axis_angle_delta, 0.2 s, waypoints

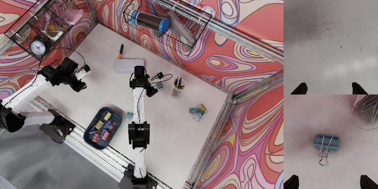R 496 -81 85, 49 -26 -83, -49 -87 -2, 78. L 265 279 137, 27 -8 -96, -26 -97 1, 56. Camera 156 -215 1037, 26 16 -95, 53 -85 0

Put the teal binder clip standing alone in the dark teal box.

right position: 0.8 0.3 0.6; rotation: 0.52 -0.82 -0.25 2.0; gripper: 8.0
left position: 0.0 0.0 0.0; rotation: -0.78 -0.62 -0.12 0.1; gripper: 5.7
